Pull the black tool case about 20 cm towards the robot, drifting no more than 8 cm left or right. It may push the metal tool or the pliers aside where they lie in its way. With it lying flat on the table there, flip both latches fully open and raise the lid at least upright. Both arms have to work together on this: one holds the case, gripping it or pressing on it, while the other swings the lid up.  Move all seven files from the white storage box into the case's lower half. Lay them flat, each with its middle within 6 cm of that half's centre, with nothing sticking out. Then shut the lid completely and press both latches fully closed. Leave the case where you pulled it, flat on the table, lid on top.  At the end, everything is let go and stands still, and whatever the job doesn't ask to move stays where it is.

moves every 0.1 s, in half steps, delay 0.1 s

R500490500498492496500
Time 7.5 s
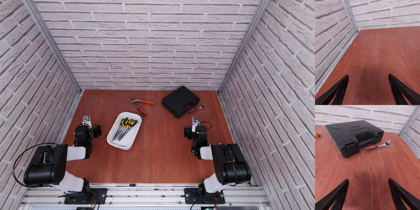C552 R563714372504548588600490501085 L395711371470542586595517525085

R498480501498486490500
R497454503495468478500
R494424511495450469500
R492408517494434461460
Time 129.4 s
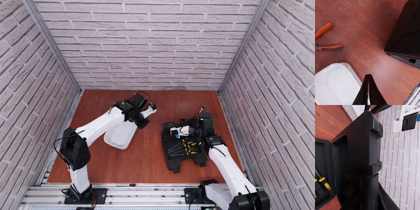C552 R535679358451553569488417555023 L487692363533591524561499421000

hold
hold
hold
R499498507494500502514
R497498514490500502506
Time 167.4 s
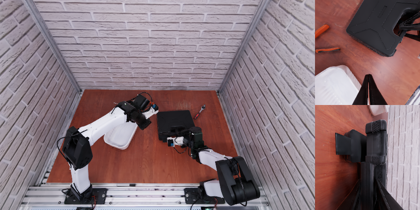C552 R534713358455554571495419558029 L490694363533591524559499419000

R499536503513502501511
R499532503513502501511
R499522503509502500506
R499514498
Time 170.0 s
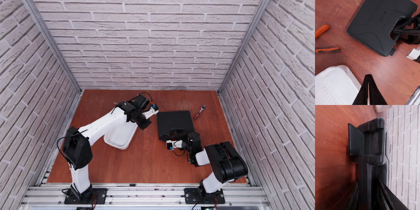C552 R534720359456548575496415552039 L490694363533591524559499419000

hold
hold
hold
hold
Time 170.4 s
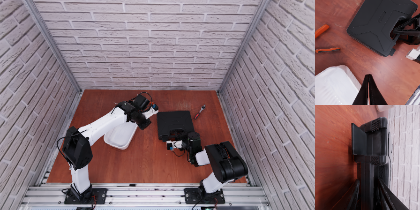C552 R534721358456549575495415553039 L490694363533591524559499419000

hold
R502496488502502499500 L514502507502498499500
R505494476 L528504514503498497500
R514484461 L566512537508494492500
R517474453503504501500 L603522558510490489500
R526476458496508495500 L637540574513486486500
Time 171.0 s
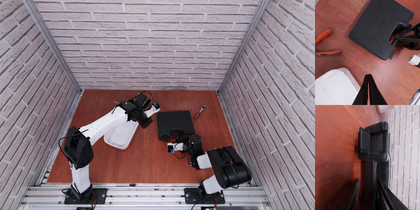C552 R535719354456549576495415552039 L495692366536589527560500420000

R533488466487512490500 L646548581513482484500
R542504471473518483495 L640544581514480483500
R550518470464522478495 L631538581514478483500
R564522472458528473494 L592544562512482488500
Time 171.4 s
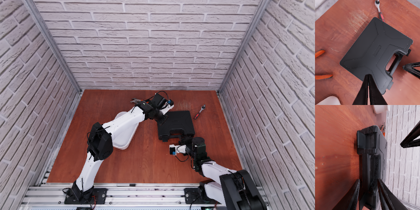C552 R540714348463553576495417555035 L521698378544583536564499424000

R575526472453534466494 L560556544508486492500
R582538473449536463494 L523564523502490499500
R584546477449536463494 L510560518503492501500
R566550482461528471494 L506556513503494501500
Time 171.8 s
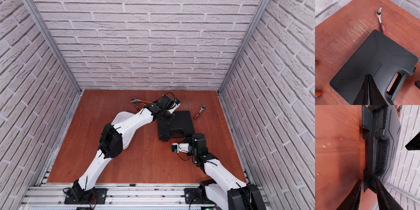C552 R550716346484571568494430571028 L528702382546579540567498426000

R546550486474518481494 L501560508
R525540492486510488494 L501558506
R515530500495506493494 L502554506
R508520503498504496494 L501550506
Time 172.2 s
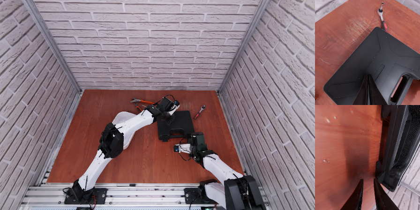C552 R555722344494579560494439579020 L528707383545579540568499427000

R504510505502502499494 L501550506
R503500507503502501494 L500542504
R503498507502502499495 L500538504
R502500506502502499495 L492550497495496509500
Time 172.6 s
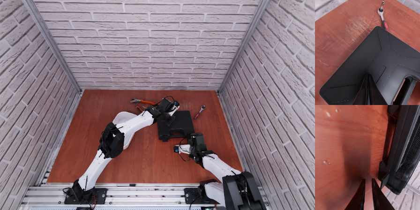C552 R555724344495580560494440580012 L529709383546579541568499427000

R502500504502502499495 L484560489490496513500
R502500504502502499495 L474578481486496519500
L466594471482498523500
L456608464477498527500
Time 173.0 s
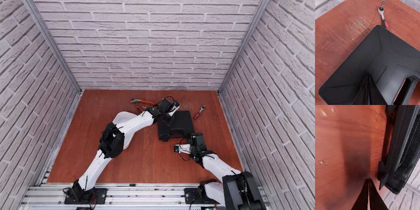C552 R555724345495579561494439579000 L528710383545579541568498427000

L451618458472498532500
L440634447468498538500
L433650440464498542500
L422666431460498548500
L412682423453498553500
L404698413449498559500
L393714403445498563500
L384730393439498570500
L374746385435498576500
L367756379431498578500
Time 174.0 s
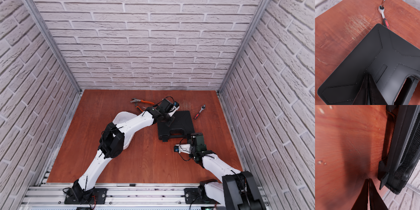C552 R555724345496579561494439579000 L528710383545579540568498427000

L362766372428498581500
L363764374428498581500
L363764374430498580500
L363764374430498580500
